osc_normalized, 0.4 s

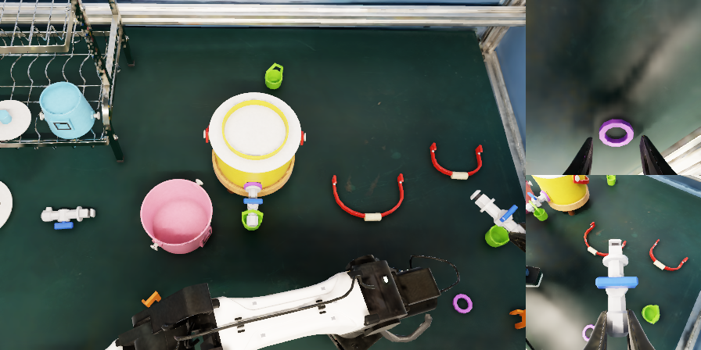R 217 -416 190, 60 48 -64, 63 -77 1, 19. L 117 -163 23, -1 0 -100, -82 -57 0, 43. Camera -4 4 866, 43 -6 -90, -3 -100 5

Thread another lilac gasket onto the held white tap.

[0.000, 0.000, 0.000, 0.000, 0.000, 0.000, 0.89, 0.001, -0.004, 0.002, 0.000, 0.000, 0.000, 0.06]
